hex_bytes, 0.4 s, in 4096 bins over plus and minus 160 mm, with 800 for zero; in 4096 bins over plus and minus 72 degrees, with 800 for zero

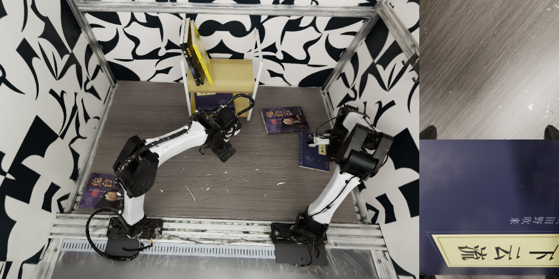R 568 889 465, 22 97 -7, 23 2 97, 89. L 58 800 424, 23 95 20, 64 1 -77, 90. Camera 904, 1 86 50, 100 -2 0

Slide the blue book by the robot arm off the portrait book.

A578197907D67F3739017800800800800800800003
